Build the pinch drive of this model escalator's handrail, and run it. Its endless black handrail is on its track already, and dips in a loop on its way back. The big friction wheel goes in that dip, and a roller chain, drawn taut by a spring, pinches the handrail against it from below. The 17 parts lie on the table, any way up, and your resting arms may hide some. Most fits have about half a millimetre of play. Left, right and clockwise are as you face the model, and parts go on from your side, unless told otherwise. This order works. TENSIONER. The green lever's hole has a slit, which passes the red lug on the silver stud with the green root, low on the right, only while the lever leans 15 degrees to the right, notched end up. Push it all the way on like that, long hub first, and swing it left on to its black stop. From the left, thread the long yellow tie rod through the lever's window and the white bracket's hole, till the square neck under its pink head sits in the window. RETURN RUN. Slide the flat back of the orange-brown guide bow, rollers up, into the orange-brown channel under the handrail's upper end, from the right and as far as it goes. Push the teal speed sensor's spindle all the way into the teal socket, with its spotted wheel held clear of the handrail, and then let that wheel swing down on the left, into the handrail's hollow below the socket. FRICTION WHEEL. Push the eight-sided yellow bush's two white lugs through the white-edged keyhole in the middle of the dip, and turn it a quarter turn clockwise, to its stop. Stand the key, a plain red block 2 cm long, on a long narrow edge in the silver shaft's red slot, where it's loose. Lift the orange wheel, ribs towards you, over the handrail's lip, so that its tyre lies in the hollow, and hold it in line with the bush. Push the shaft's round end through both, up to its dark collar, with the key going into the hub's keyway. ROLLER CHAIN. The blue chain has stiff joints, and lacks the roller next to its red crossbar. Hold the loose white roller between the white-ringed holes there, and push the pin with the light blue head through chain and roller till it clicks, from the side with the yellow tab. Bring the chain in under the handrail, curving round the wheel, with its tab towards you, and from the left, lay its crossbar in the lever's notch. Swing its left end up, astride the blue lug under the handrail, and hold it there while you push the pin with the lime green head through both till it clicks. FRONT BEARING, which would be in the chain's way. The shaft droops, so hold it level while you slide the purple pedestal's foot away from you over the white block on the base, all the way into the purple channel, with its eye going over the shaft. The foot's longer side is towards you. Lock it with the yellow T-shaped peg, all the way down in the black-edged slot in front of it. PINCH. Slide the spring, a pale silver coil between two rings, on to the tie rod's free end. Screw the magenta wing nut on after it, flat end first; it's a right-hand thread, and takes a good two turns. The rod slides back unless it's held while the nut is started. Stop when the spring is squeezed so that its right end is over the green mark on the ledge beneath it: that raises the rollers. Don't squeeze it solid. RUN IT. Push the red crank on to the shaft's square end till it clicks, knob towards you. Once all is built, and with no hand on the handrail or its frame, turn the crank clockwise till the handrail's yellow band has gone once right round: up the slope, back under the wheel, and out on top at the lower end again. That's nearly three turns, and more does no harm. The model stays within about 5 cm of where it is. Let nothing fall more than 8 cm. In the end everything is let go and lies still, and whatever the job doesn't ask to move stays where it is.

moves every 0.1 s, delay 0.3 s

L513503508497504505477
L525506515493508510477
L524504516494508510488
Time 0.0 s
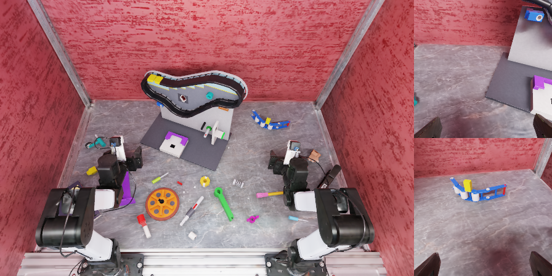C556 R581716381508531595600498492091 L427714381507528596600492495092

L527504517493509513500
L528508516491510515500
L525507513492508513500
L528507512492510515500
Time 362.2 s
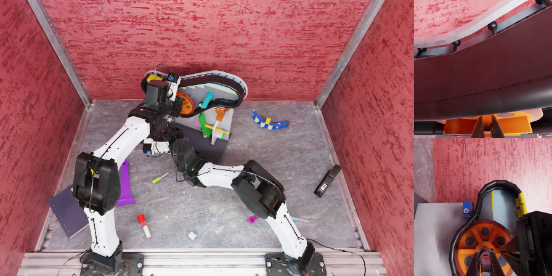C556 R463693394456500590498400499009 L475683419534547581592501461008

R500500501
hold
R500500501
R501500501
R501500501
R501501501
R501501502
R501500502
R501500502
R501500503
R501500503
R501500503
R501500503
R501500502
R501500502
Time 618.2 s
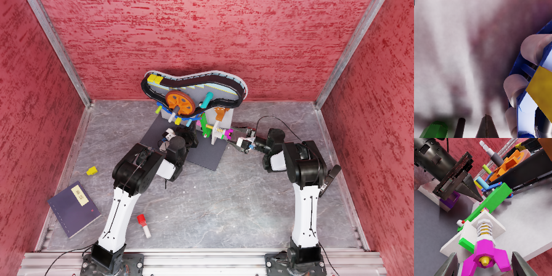C556 R527714399406498535523421557055 L489715416526499596468406508000

R501502501
R501502501
R500502501
R501502501497500500500
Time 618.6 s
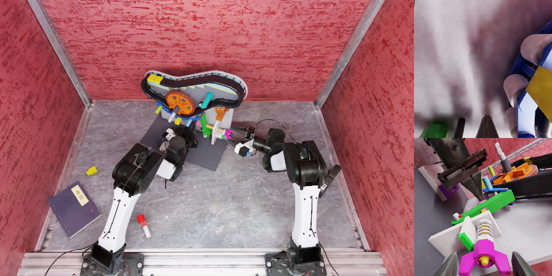C556 R527714399406498534515409538055 L489715416526499596468406508000

hold
hold
hold
hold
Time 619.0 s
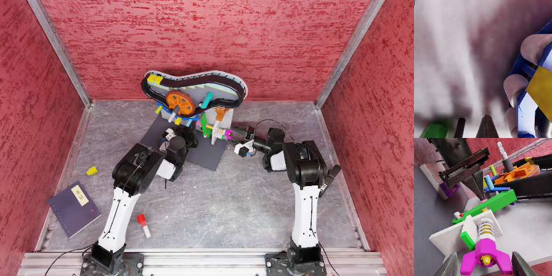C556 R527715399406499534514409538055 L489715416526499596468406508000

R500498500
hold
hold
hold
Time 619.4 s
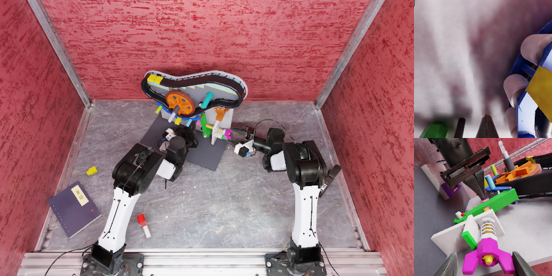C556 R527715399406500534514409539055 L489715416526499596468406508000

hold
hold
hold
hold
hold
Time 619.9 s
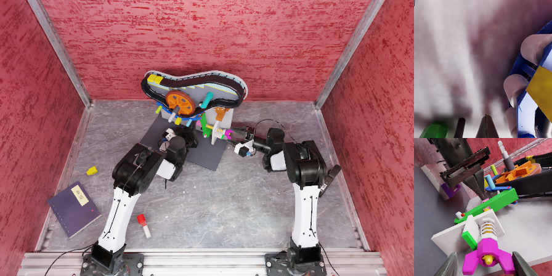C556 R527715399406500534515410540055 L489715416526499596468406508000

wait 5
R500498501
hold
hold
R500499501500500500460
R500499501500500500460
R499500500500500500460
R499500501500500500460
R500500501500500500460
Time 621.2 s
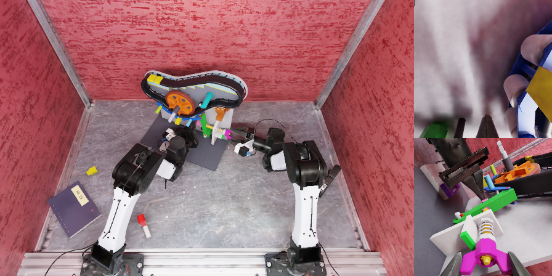C556 R527715399406500534515409540045 L489715416526499596468406508000

R499500500479500509490
R499500500459500518490
R499500500442500525490
R499500500434500528490
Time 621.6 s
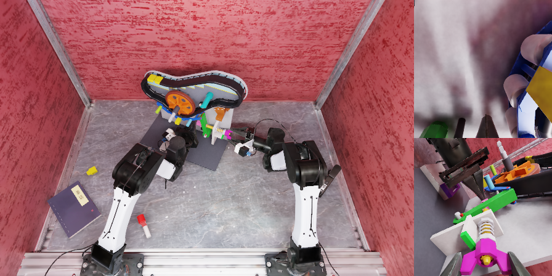C556 R527715399406500534515410541045 L489715416526499596468406508000

R499500500429500530490
R499500500427500531490
R499500500426500532490
R499500500425500532490
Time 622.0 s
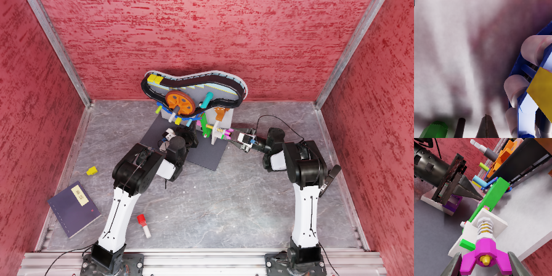C556 R527714400407498536532447579045 L489715416526499596468406508000

R500500500425500532490
R500500500425501532490
R500501500425501532490
R500501500425501532490
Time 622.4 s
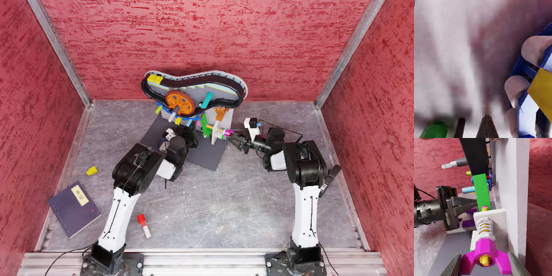C556 R527713401408497538537522590045 L489715416526499596468406508000

R500501500426501532490
R500501499426501532490
R500501499426501532490
R500501499426501532490
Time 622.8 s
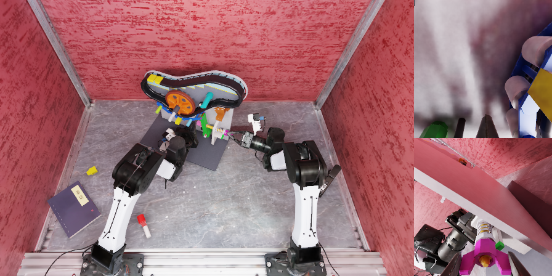C556 R528714402409500541521585548045 L489715416526499596468406508000

R500502499447500523490
R501502499468500514490
R501501499484500507490
R501501499493500503490
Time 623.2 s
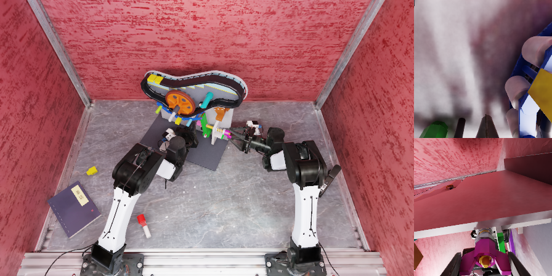C556 R528715403409503542494598480045 L489715416526499596468406508000

R500501499497500502490
hold
hold
hold
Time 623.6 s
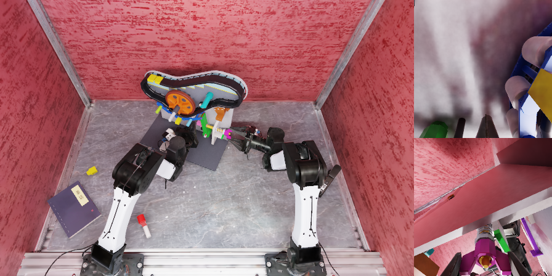C556 R528715403409504541486590460045 L489715416526499596468406508000

hold
hold
hold
hold
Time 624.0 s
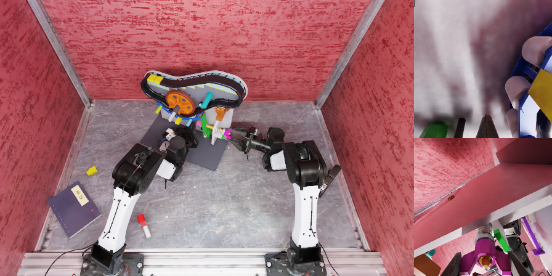C556 R528715403409504541485590458045 L489715416526499596468406508000

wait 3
R500501499501500500514
R500501499501500500510
R500501499501500499509
R500505500
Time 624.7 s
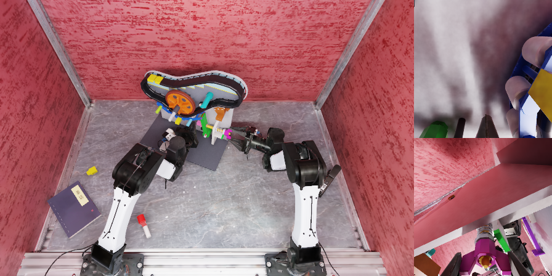C556 R528715403409504542485590459045 L489715416526499596468406508000

R500506500497500499500
R500505500497500499500
R501505500497500499500
R501505501497500500500
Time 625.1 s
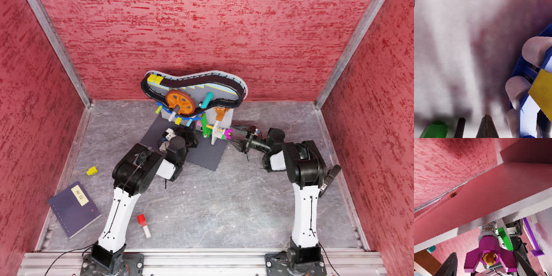C556 R528714402409502541485591462055 L489715416526499596468406508000

R500504500
R500502500
R500502500519500491500
R500502500540500483500
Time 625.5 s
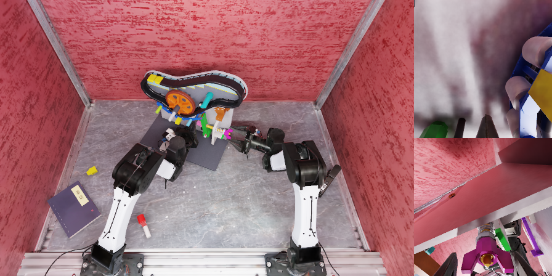C556 R528715402409503541485591461055 L489715416526499596468406508000

R500501500558500476500
R500500500567500472500
R500500500572500470500
R500500500574500469500
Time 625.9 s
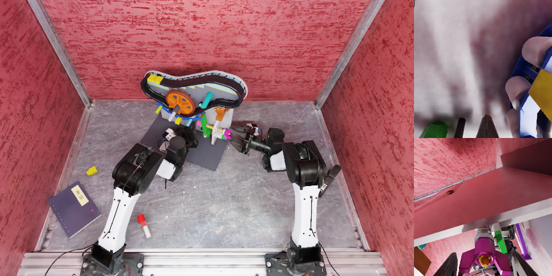C556 R528715402409503542491596473055 L489715416526499596468406508000

R500500500575500469500
R500500500576500469500
R500500500576500468500
R500500500576499468500
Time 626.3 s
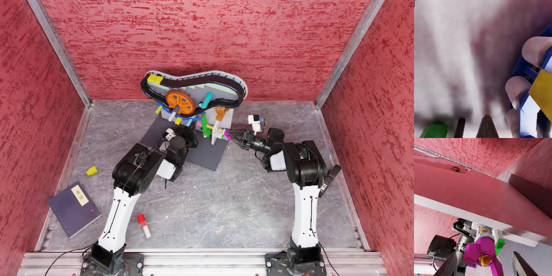C556 R528714402409499542520587545055 L489715416526499596468406508000

R500500500576499468500
R500499500576499469500
R500499500576499469500
R500498500576499469500
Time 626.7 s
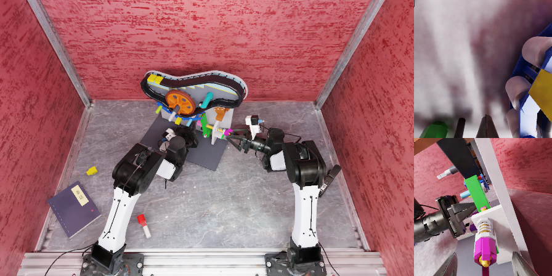C556 R527714401408497539537527589055 L489715416526499596468406508000

R500498500576499469500
R500498500576499469500
R499498500555499477500
R499498500534500486500
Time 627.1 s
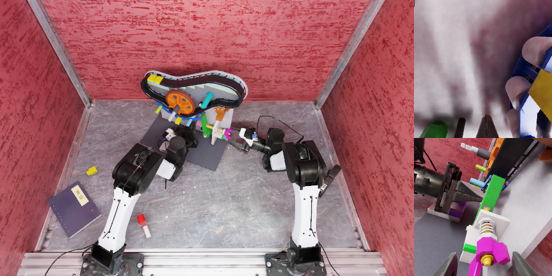C556 R527714400407497536532451581055 L489715416526499596468406508000

R500498501516500493500
R500498501507500497500
R500498501503500499500
R500498501
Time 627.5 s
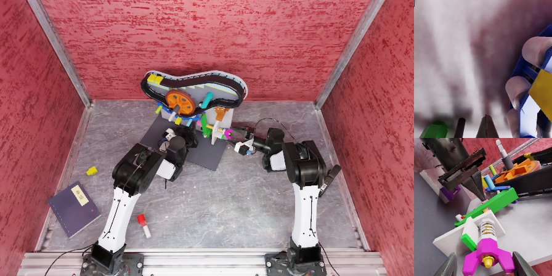C556 R526715399406499534516412544055 L489715416526499596468406508000

R500498501
R500498501
R500498501
R500498501
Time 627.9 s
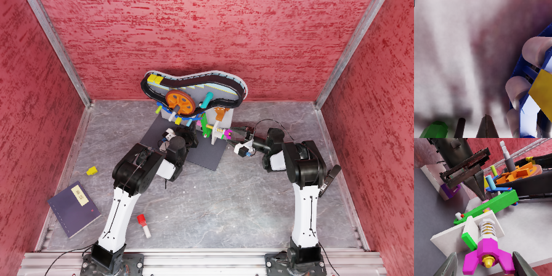C556 R526715399406500533514409539055 L489715416526499596468406508000

hold
hold
hold
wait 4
R500500501
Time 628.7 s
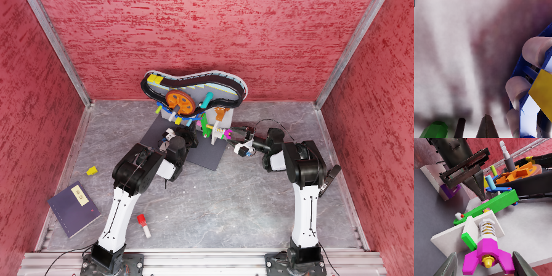C556 R526715399406499533515410540055 L489715416526499596468406508000

hold
R500500501500500500460
R500501500500500500460
R500501500500500500460
R500501500500500500460
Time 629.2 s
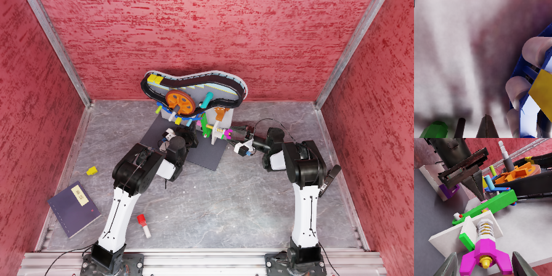C556 R526715399406499533515409540050 L489715416526499596468406508000

R500501500500500500460
R500501500479500509490
R500501500459500517490
R500501500442500524490
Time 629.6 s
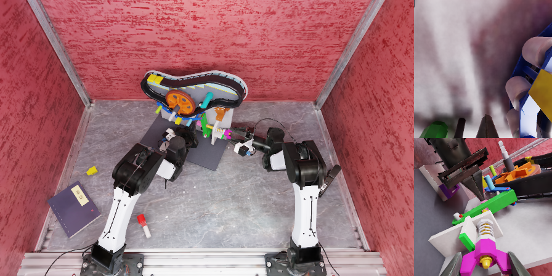C556 R526715399406499533515410540045 L489715416526499596468406508000

R500501500433500528490
R500501500428500530490
R500501500426500531490
R500502499425500532490
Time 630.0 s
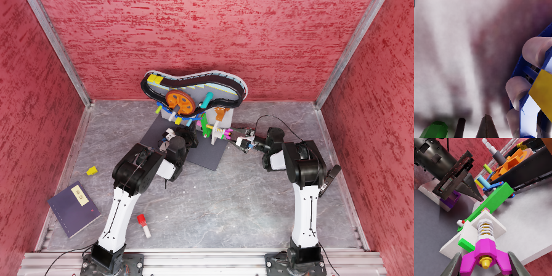C556 R526714400406498534527432568045 L489715416526499596468406508000

R499502499424500532490
R500501499425500532490
R500502499425500532490
R500502499425500532490
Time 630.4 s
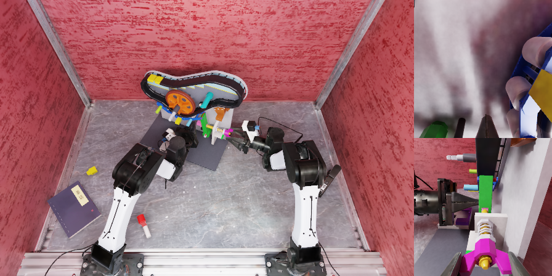C556 R527713401407497538538502593045 L489715416526499596468406508000

R500502499425500532490
R500501499426500532490
R500501499426500532490
R500501498427500531490
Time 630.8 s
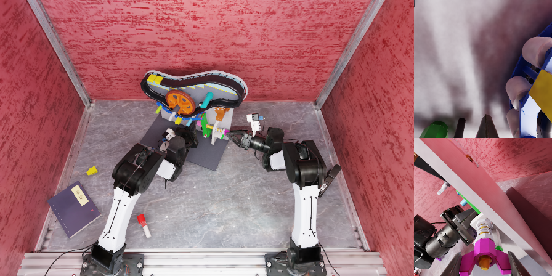C556 R527713402409499541527573563045 L489715416526499596468406508000

R501501499427500531490
R501501498447500523490
R501501498468500514490
R501501498484500507490
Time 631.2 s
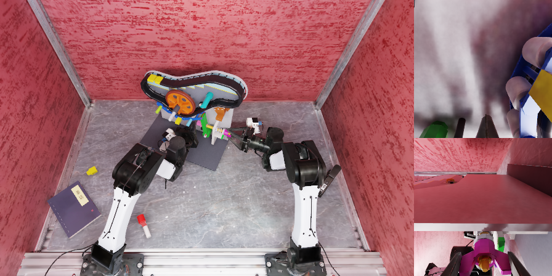C556 R527715403409502542500600496045 L489715416526499596468406508000

R501501498493500503490
R501501499497500502490
R501501499
R501501498
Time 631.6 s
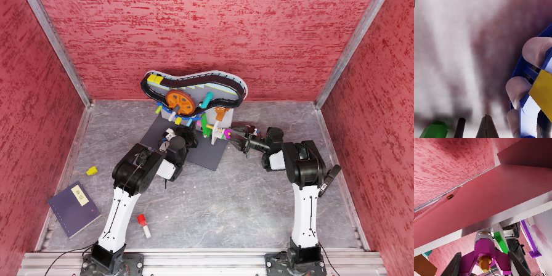C556 R527716403409504541487591462045 L489715416526499596468406508000

hold
R501501499502500500514
R501501499502500500510
R501501499502500499508
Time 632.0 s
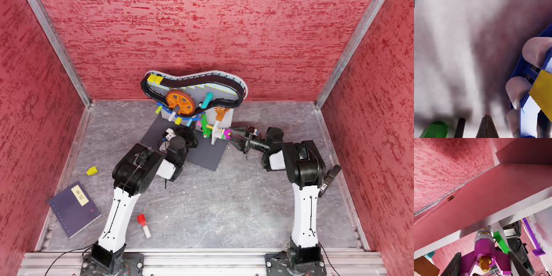C556 R527716403409504541485590458045 L489715416526499596468406508000

R500503499
R500504499
R500503499
R500503500
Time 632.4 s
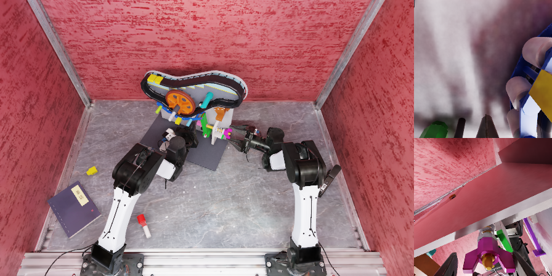C556 R527715403409503541484590460054 L489715416526499596468406508000

R499502500
hold
hold
R500500500521500492500
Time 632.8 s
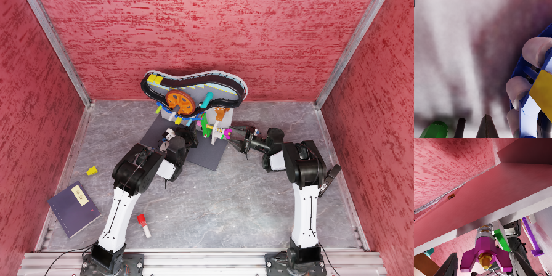C556 R527715402409503541485591460054 L489715416526499596468406508000

R500499500542500483500
R500499500559500476500
R500499500568500472500
R500499500572500471500
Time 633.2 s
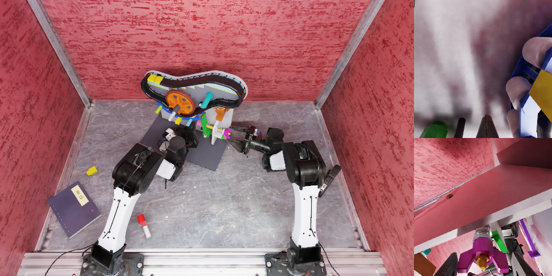C556 R527716403409504541489594467054 L489715416526499596468406508000

R500499500574499470500
R500499500576499469500
R500499500577499469500
R500499501577499469500
